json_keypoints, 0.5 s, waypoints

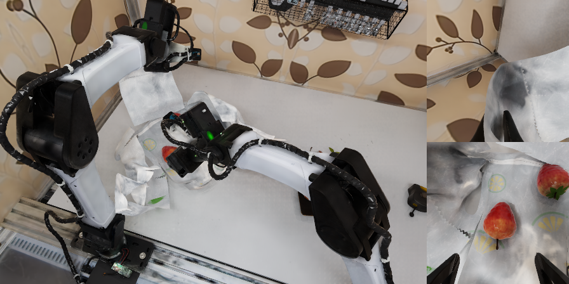R 265 214 84, 23 61 -76, 93 -37 -1, 85. L 471 358 238, 68 41 -61, -62 -14 -78, 12. Camera -117 3 710, 57 18 -80, 30 -95 0
{"right": {"points": [237.1, 140.8, 175.6, 216.0, 233.0, 85.1, 313.3, 194.7, 83.8]}, "left": {"points": [390.0, 309.1, 311.7, 461.2, 355.9, 225.6, 481.2, 360.5, 250.8]}}

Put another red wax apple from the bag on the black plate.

{"right": {"points": [255.9, 190.2, 114.1, 237.4, 282.8, 23.2, 334.4, 240.9, 22.2]}, "left": {"points": [390.0, 309.0, 311.5, 465.0, 356.7, 230.2, 477.3, 359.6, 245.7]}}
